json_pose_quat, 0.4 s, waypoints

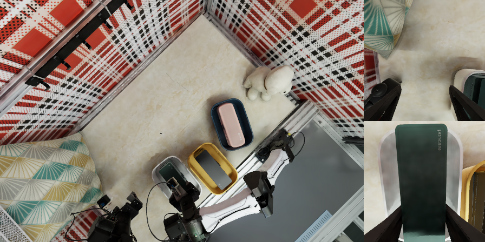R 197 159 90, 33 -2 -94, -11 -99 -2, 68. L 335 359 144, 35 -1 -94, -2 -100 1, 87. Camera 400 -42 882, 2 -2 -100, -69 -72 0
{"right": {"position": [0.197, 0.159, 0.090], "rotation": [0.000, 0.984, -0.053, 0.168], "gripper": 0.068}, "left": {"position": [0.335, 0.359, 0.144], "rotation": [0.005, 0.984, -0.009, 0.176], "gripper": 0.087}}

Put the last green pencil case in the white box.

{"right": {"position": [0.196, 0.163, 0.083], "rotation": [-0.008, 0.984, -0.050, 0.168], "gripper": 0.052}}
